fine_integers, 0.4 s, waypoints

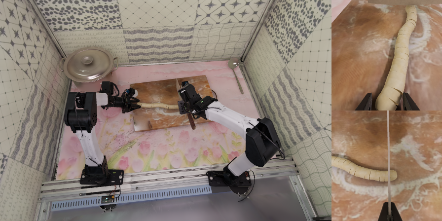R 334 -94 132, 59 12 -80, 24 -97 3, 3. L 390 164 43, 22 -86 -46, -97 -25 0, 38. Camera -185 20 944, 51 -1 -86, 1 -100 2
33381,-9372,13204,-29123,-3646,-9823,311,38973,16372,4334,17746,-13780,10872,3820

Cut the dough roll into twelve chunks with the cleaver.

33996,-8829,13677,-28866,-3375,-10117,0,38979,16142,3466,17982,-13819,10628,3768
